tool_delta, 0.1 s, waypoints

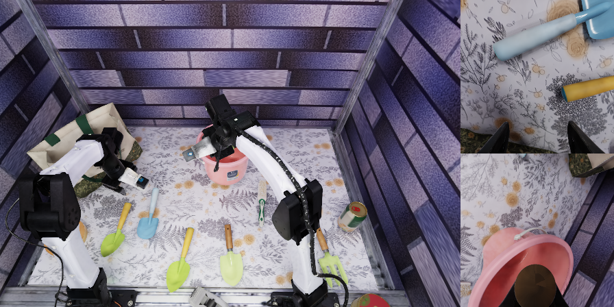R -70 641 551, -40 83 39, -44 -55 71, 22. L -376 796 506, 9 100 4, -38 7 -92, 60. Camera 881, 0 77 64, 100 0 0

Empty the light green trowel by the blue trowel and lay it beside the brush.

R488524502482517543478 L500500501500500500501
